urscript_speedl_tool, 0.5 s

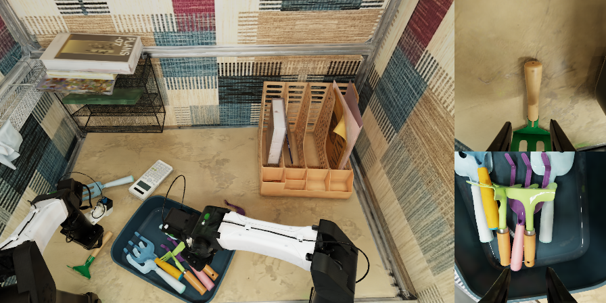R -82 779 265, -16 98 12, 62 1 78, 39. L -426 839 325, -2 100 -2, 91 1 -42, 40. Camera 899, -1 78 63, 100 1 0

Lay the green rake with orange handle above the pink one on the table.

speedl(in_tool([-0.001, 0.000, 0.000, 0.01, 0.00, 0.00]), a=5) # right
rq_move(146) # right
speedl(in_tool([-0.002, 0.001, -0.052, 0.00, 0.00, 0.00]), a=5) # left
rq_move(147) # left
